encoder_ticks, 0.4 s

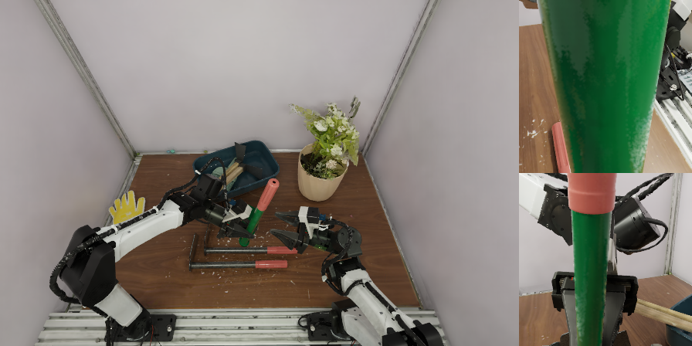R joints 13 54 16 54 -60 15, 208 -110 272, 29 94 15, 96 -29 -1, 50. L joints -36 95 69 -28 63 47, 217 -37 202, -30 -88 -37, -95 30 6, 22. Camera -127 -70 883, 65 1 -76, 0 -100 -1
2191,2657,2231,2661,1370,2221,50,1639,3128,2829,1733,2764,2582,22

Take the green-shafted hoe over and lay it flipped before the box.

1980,2540,2356,2085,1208,1941,55,1626,3146,2901,1573,2593,2637,0
